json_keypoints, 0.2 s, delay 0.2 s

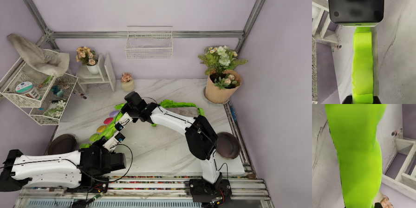R 337 142 169, 40 64 -65, 31 58 76, 22. L 170 210 184, 86 18 -48, -31 -56 -76, 18. Camera -139 -46 894, 59 2 -81, 2 -100 -1
{"right": {"points": [288.4, 65.8, 247.3, 330.5, 130.4, 153.0, 343.4, 154.5, 184.5]}, "left": {"points": [66.7, 188.2, 241.9, 163.5, 198.9, 169.3, 175.5, 220.5, 198.7]}}

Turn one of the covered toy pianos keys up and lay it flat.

{"right": {"points": [369.3, 111.8, 191.7, 383.2, 218.4, 136.4, 384.2, 228.3, 163.3]}, "left": {"points": [121.8, 154.0, 179.8, 215.9, 217.3, 138.3, 216.5, 226.9, 162.7]}}
